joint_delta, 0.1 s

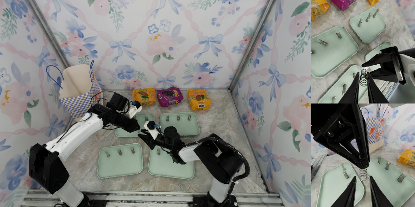R joints 38 101 36 57 -24 1, 311 30 147, 45 88 -13, 88 -46 -9, 30. L joints -30 97 86 -52 21 0, 327 51 186, 19 -52 -84, -61 -73 31, 17. Camera -103 -56 878, 64 1 -76, -3 -100 -3

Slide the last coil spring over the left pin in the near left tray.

R466394433426468458501 L519460443523494454483
